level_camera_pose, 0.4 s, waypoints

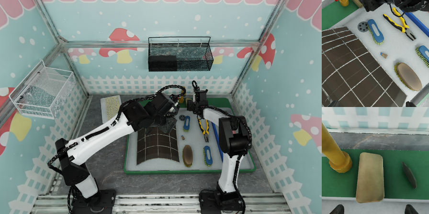R 228 768 670, -3 64 77, 100 0 4, 63. L 40 579 399, 41 77 49, 76 0 -65, 64. Camera 878, 1 77 64, 100 -2 0
R557692418497564577600500504063 L510645350541577549576500435064

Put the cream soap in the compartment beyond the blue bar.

R555702425496565576600500504064
